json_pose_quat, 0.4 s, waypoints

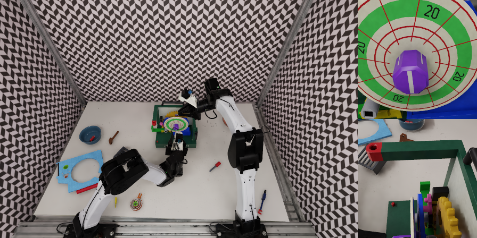R 462 -62 226, 6 88 -47, 100 -6 0, 11. L 404 -39 106, 100 2 -4, 1 -99 -13, 36. Camera -109 -52 870, 64 0 -77, 0 -100 0
{"right": {"position": [0.462, -0.062, 0.226], "rotation": [0.350, -0.625, -0.589, -0.374], "gripper": 0.011}, "left": {"position": [0.404, -0.039, 0.106], "rotation": [0.051, -0.720, 0.039, -0.691], "gripper": 0.036}}

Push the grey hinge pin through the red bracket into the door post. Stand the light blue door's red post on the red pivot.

{"right": {"position": [0.452, -0.085, 0.236], "rotation": [0.346, -0.699, -0.519, -0.351], "gripper": 0.041}, "left": {"position": [0.366, -0.004, 0.118], "rotation": [0.042, -0.761, -0.008, -0.647], "gripper": 0.067}}
